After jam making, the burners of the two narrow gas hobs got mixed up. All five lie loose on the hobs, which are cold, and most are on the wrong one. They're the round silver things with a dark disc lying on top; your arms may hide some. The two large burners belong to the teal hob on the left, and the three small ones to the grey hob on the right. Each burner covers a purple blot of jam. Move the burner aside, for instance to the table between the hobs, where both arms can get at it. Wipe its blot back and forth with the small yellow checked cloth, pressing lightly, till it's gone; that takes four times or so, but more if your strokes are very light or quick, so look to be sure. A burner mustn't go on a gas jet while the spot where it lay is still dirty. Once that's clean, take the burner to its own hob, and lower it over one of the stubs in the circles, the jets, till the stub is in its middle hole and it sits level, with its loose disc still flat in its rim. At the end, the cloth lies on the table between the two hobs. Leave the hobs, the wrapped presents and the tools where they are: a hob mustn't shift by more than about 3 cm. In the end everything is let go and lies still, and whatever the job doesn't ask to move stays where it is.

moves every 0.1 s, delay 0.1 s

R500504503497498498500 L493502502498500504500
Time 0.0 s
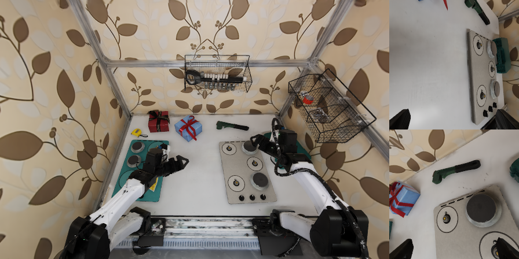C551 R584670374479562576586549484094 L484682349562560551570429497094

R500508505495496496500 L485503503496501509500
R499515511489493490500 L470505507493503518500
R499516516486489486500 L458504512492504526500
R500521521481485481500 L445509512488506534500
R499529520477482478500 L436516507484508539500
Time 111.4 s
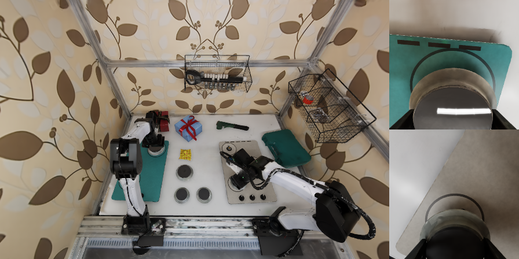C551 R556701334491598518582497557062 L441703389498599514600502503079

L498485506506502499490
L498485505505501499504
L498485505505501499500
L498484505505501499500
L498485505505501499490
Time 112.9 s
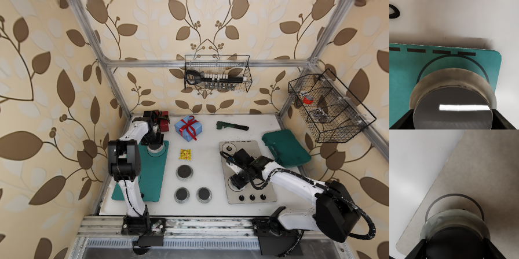C551 R556701334491598518582497557062 L440699391500598520600500501079

R501501500 L500503499
R501502500 L500504498499500500504
R500504500 L500505498
R500505499 L500507499
R500508499 L500511499499500500490
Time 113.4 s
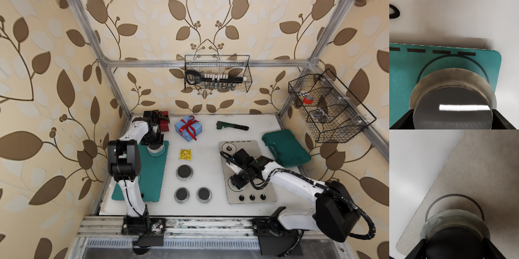C551 R556701334491598518582497557062 L440699391500598520600500501079

R501511499 L500514498
R502515498 L500518498499500500504
R503517496 L500521497
R503517496 L500522497
R502516497 L500522498498500500490
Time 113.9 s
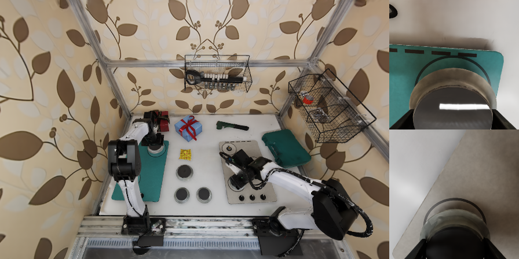C551 R556704335491598519582497557062 L440700391500598521600500501079

R502517497 L500524498
R502517497 L500525498498500500504
R503514496 L500523497
R503510496 L500519496
R503507495 L500515497498500500490
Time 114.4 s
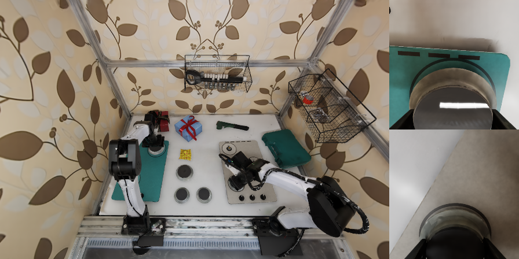C551 R556707335490598519582497557062 L440704391500598521600500501079

R503507495 L500513497
R503506495 L500514495497500500504
R504506495 L500514495497500500500
R504506496 L500512495497500500500
R503506495 L500508497498500500490
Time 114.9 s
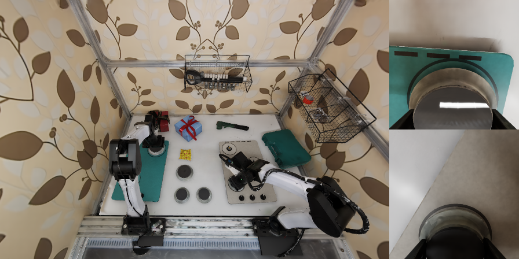C551 R556708335490598519582497557062 L440706391500598521600500501079

R503506495 L500504498
R503506495 L500502498499500500504
R503506495 L500502498
R504506496 L500502498
R504506496 L500502498499500500490
